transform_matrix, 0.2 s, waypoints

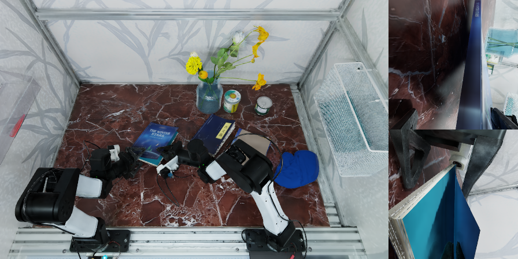R 327 116 75, 34 92 -18, 31 7 95, 2. L 309 196 47, 65 -61 -46, 37 -28 89, 75. Camera -92 -20 921, 52 0 -85, 0 -100 0
right matrix: -0.889 0.309 0.339 0.327 0.376 0.067 0.924 0.116 0.263 0.949 -0.176 0.075; gripper: 0.002
left matrix: 0.667 0.371 0.646 0.309 0.744 -0.279 -0.607 0.196 -0.045 0.886 -0.462 0.047; gripper: 0.075

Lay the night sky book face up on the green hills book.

right matrix: -0.895 0.296 0.335 0.329 0.360 0.032 0.933 0.115 0.266 0.955 -0.135 0.079; gripper: 0.001
left matrix: 0.644 0.277 0.714 0.326 0.765 -0.222 -0.604 0.198 -0.009 0.935 -0.354 0.065; gripper: 0.047
